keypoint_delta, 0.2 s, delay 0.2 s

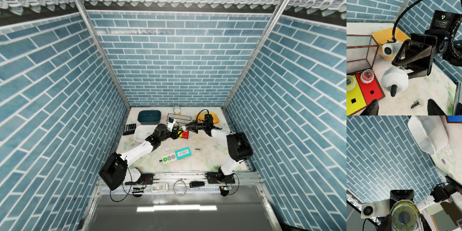R 114 699 449, -100 9 -1, 8 84 -53, 30. L 52 669 403, 82 28 50, 57 -48 -66, 55. Camera 891, 1 77 63, 100 -1 0

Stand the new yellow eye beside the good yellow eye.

R494462507505565482523551514 L489501480482585468465564478
